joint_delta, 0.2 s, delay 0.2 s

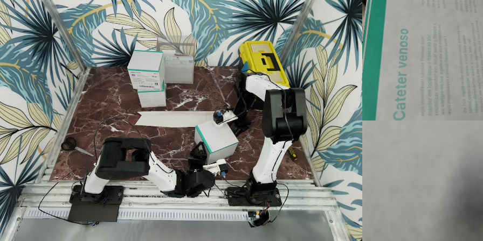R joints 5 106 76 -80 -16 -108, 250 -233 85, -36 25 -90, 89 38 -25, 56. L joints -89 121 52 40 -73 56, 169 -103 85, 96 -24 -14, -17 -8 -98, 55. Camera -200 -34 832, 56 2 -83, 1 -100 -1

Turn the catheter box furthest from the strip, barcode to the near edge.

R439389367580374696499 L592492381809865727501
